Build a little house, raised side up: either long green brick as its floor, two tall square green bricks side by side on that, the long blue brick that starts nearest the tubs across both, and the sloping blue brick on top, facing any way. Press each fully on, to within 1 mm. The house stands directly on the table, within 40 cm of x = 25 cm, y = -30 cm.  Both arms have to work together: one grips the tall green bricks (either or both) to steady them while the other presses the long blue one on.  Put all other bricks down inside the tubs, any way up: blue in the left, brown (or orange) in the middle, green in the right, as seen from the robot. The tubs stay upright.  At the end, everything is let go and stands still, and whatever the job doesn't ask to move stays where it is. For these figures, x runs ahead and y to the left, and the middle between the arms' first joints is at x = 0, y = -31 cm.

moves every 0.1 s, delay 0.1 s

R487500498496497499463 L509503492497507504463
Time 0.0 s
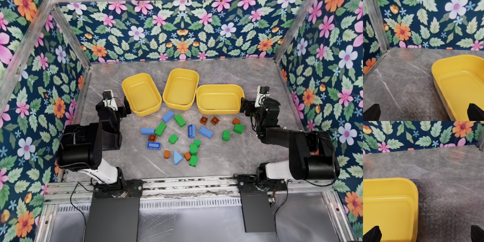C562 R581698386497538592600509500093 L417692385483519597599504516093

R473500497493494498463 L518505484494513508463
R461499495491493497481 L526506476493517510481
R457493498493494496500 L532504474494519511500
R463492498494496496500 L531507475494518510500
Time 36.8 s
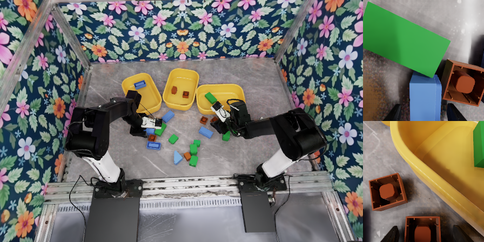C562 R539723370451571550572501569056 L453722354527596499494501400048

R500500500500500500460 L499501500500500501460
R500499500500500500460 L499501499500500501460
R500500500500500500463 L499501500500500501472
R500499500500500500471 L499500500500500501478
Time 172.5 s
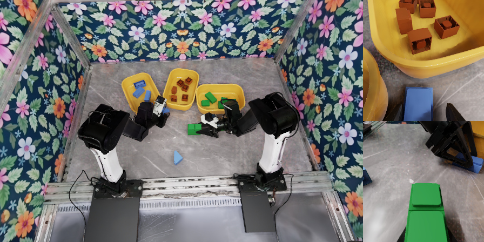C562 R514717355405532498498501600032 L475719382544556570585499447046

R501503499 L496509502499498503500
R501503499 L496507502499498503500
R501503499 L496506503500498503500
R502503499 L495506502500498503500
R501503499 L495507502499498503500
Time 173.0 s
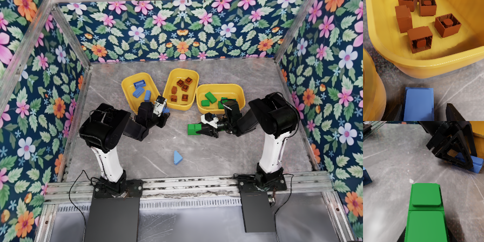C562 R514717355405532498498501600032 L475720382544556570585499447046

R501503499 L496505502500498502500
R501503499 L497503501
R502503500 L498502500
R502503500
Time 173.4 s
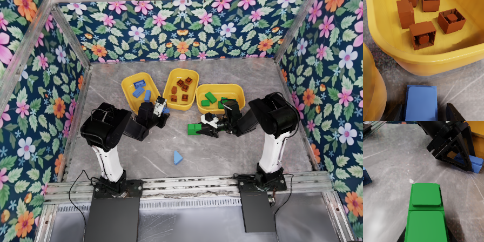C562 R514717355405533498498501600032 L475722383542558570586499449046

R501503499
R501503499
R501503499
R502503500 L500500499500500500460
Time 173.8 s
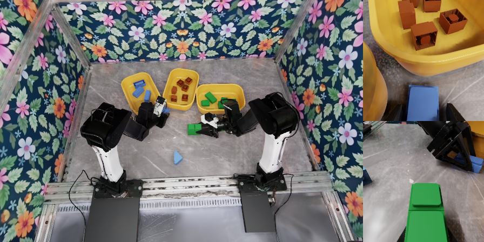C562 R514717355405533498498501600032 L474721383542557570586500449046

R501503499 L500501499499500500460
R501503499 L500501499499500500470
R501503499 L500501499499500500470
R502503500 L500501499499500500470
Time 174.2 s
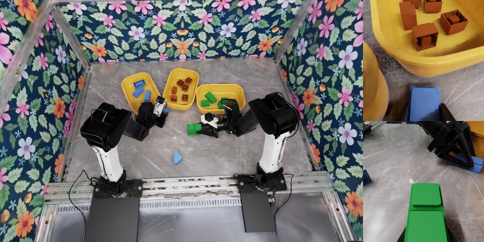C562 R514717355405533498498501600032 L474721383541557571586501449031

R501503499 L502490497501500498490
R501503499 L504478494504501497490
R501503499 L513466485504506496490
R502503499 L523456476505511495490
R501503499 L529459471503518497490
R501503499 L530470466500523499490
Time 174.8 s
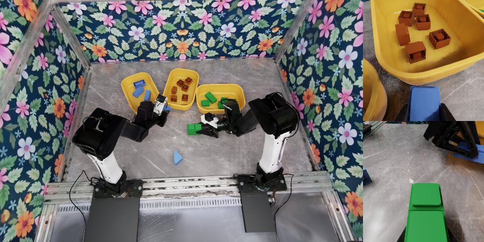C562 R514717355405533498498501600032 L478711381547551572583501445031

R501503499 L528482464498526501490
R502503500 L529484464498528502490
R502503499 L531481465499530501490
R501503499 L532476467501530500490
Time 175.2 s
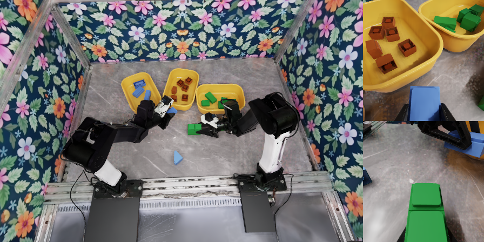C562 R514717355405533498498501600032 L486705372561551560570502428031

R501503499 L531475468501531499490
R501503499 L530477467501531499490
R502503499 L528480466501531500490
R501503499 L528481465501531499490
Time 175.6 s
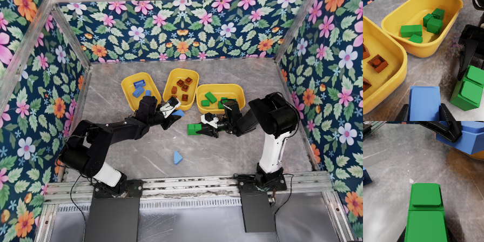C562 R514717355405533498498501600032 L494699366574551543549503413031

R501503499 L524490469501531499490
R501503499 L520499473501531499490
R502503500 L519510479498526500490
R502503500 L517516482496520501490
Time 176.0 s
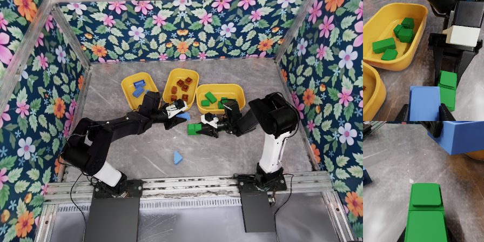C562 R514717355405533498498501600032 L501697361583551524524507403031

R501503499 L513509485496513500490
R501503499 L514503487497510499490
R501503499 L515499489497508498490
R501503499 L516500491496507498490
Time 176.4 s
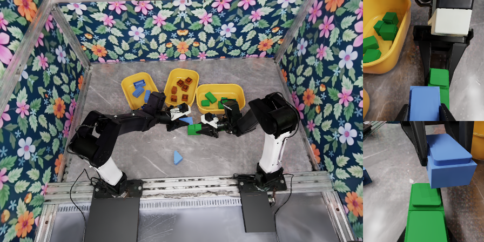C562 R514717355405533498498501600032 L504702359583553515514505401031

R501503499 L513499492496506498490
R502503499 L512498493496506498490
R502503500 L512497494496506497490
R501503499 L513497493496506498490
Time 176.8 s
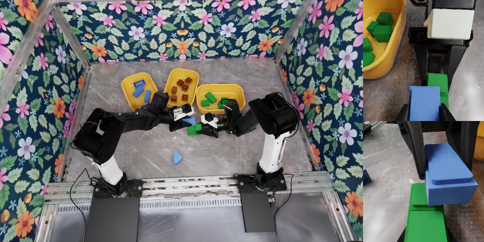C562 R514717355405533498498501600032 L507704359583554512511504401031

R501503499 L512498492496506498490
R501503499 L510497491496505498490
R502503500 L507497492496504498490
R501503499 L505497492496504498490
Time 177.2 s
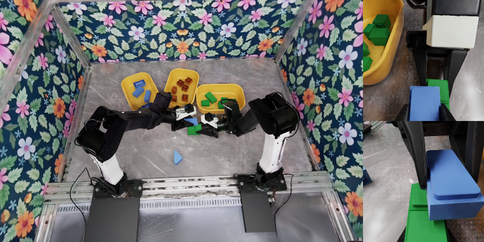C562 R514717355405533498498501600032 L509704359584554510509504401031

R501503499 L504496492496504498490
R501503499 L504496493496504498490
R502503499 L504496493496504498490
R502503499 L504497493497503498490
R501503499 L502499494497502499490
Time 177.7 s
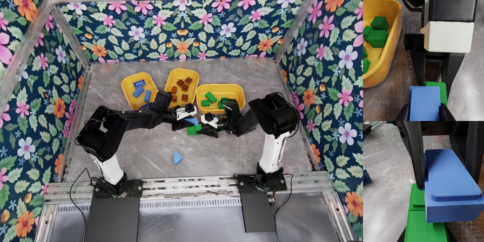C562 R514717355405533498498501600032 L510703358585553508508503400031

R501503499 L501500495
R501503499 L499501498
R501503499
R501503499
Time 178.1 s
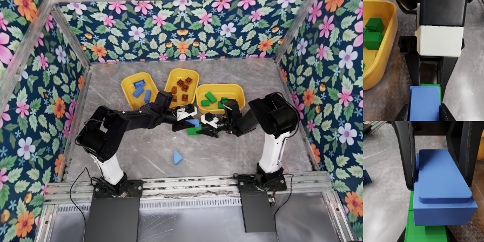C562 R514717355405533498498500600032 L511703357585552505506500400031

R502503500
R502503500
R501503499 L501501500
R501503499 L503502498501501500490
R501503499 L505502497
R501503499 L507503497501502500490
R501503499 L507503497
R501503499 L507502499502502500490
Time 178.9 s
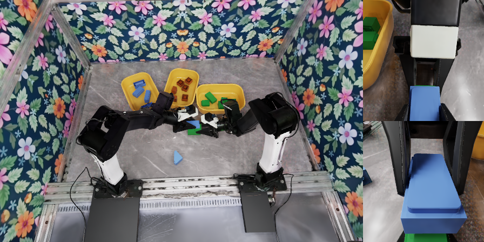C562 R514717355405533498498500600032 L512704355585553503504499400031

R502503500 L506499501
R502503499 L505498503503501499490
R501503499 L503497503503500499490
R501503499 L503497503
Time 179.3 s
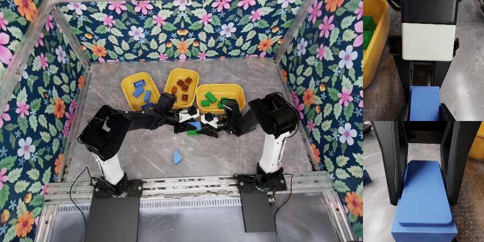C562 R514717355405533498498501600032 L513705355585553502503498400031

R501503499 L502497503503500499490
R502503499 L502497503503500499490
R501503499 L502497503
R501503499 L502498503
R501503499 L501499502
R502503500 L501499502
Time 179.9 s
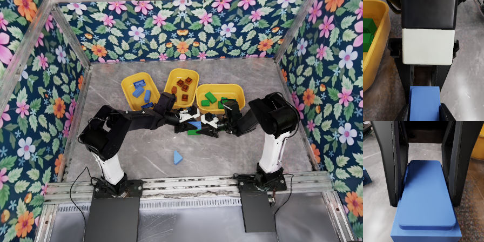C562 R514717355405533498498500600032 L514704355585552502503499400031

R502503500
R501503499
R501503499
R501503499
R501503499
R501503499
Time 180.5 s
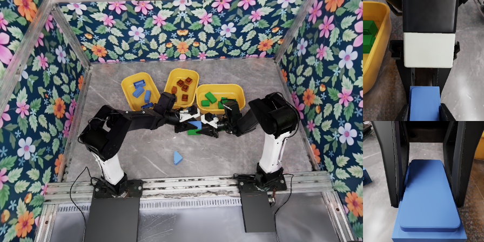C562 R514717355405533498498500600032 L514704355585552503503500400031

R501503499 L499502501
R502503500 L499503500
R502503499 L499504500
R501503499 L499504500
R501503499 L499506499
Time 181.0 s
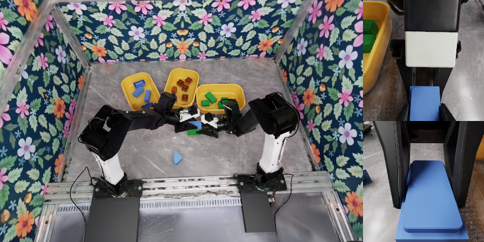C562 R514717355405533498498500600032 L514704355585552503503501400031

R501503499 L498508499499500501490
R501503499 L498507498
R501503499 L497506498
R502503499 L497505498
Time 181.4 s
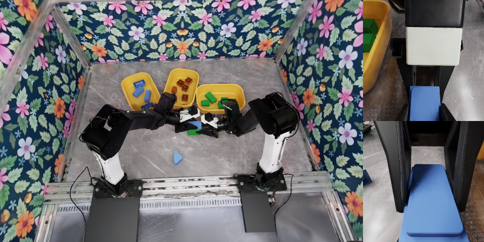C562 R514717355405533498498500600032 L514705356585552503503501400031

R502503500 L497505498
R501503499 L497505498
R501503499 L497505498
R501503499 L497505498
R502503500 L497505498
R501503499 L497505498
R501503499 L498505497
R501503499 L498505497
R501503499 L498504497
R501503499 L498504498
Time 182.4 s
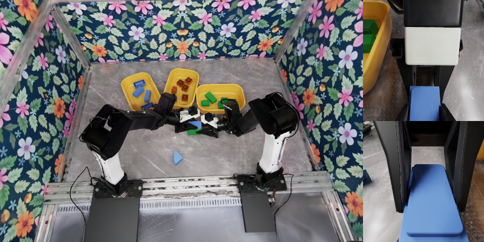C562 R514717355405533498498500600032 L514705356586552503503501400031

R501503499 L499504496
R502503500 L500503495498501501490
R502503500 L500503495
R501503499 L499503496
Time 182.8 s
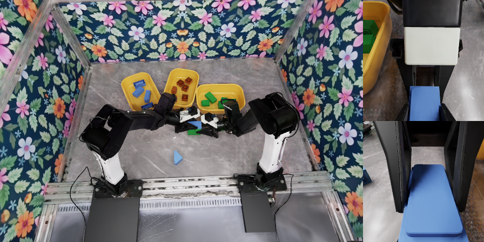C562 R514717355405533498498500600032 L514705356586552503503502400031

R501503499 L500502496
R501503499 L500502496
R501503499 L499503496
R501503499 L498505497
R501503499 L499505497
R502503500 L499505497
R502503499 L498505497
R501503499 L498504497
R501503499 L498504497
R501503499 L498504497
R501503499 L498504497
R501503499 L498504498
R502503499 L499504498
R502503500 L499504498
R501503499 L499504498
R501503499 L498504498
R501503499 L499504498
R501503499 L499504498
R501503499 L499503499
R501503499 L499502499
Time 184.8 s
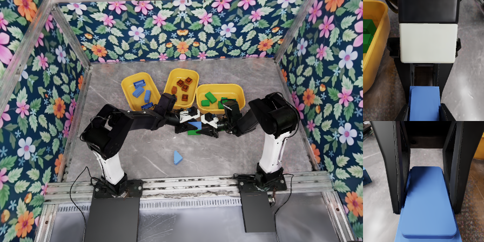C562 R514717355405533498498500600032 L514706355586551502502501400031

R502503500 L499502499
R501503499 L499502499
R501503499 L499502499
R501503499 L499502499
R502503499
R501503499 L500500499
R501503499 L502498499501500499490
R501503499 L504497499501501498490
R502503499 L505496499
R501503499 L504497498
R501503499 L504497499
R501503499 L504497499
R502503499 L504497499
R501503499 L504497499
R501503499 L504497498
R501503499 L504497499
R502503499 L504496499
R501503499 L504497499
R501503499 L504496499
R501503499 L503496499
R502503500 L503496499
R501503499 L503496499
R501503499 L503498499501502501490
R501503499 L503500499501501503490
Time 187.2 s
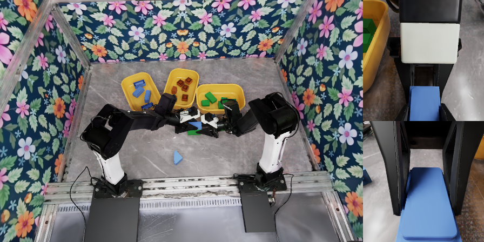C562 R514717355405533498498500600031 L514706355586552502502500400031

R502503499 L502501499501501506490
R501503499 L502503498501501507490
R501503499 L501505498501501506490
R501503499 L499507497501501505490
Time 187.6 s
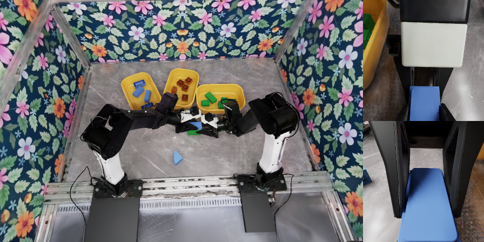C562 R514717355405533498498500600031 L514706355583556502503499400031

R501503500 L499506498500501503490
R501503500 L498508497499500503490
R501503500 L497511496499500504490
R501503500 L496511497499500504490
